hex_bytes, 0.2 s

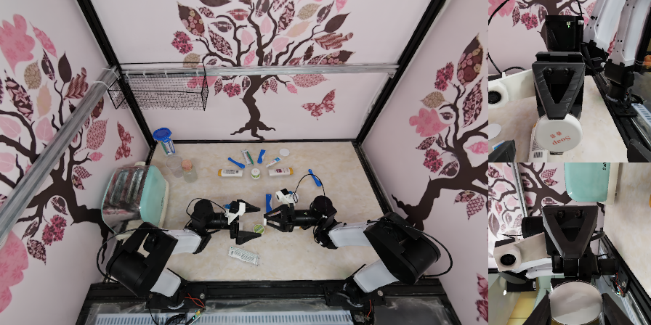R 70 706 331, -100 1 -2, 1 100 -1, 39. L 35 703 319, 100 1 -2, -2 -2 -100, 89. Camera 881, -1 77 64, 100 1 0

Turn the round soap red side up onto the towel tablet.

800800800800800800BCF80480B87080A802802059
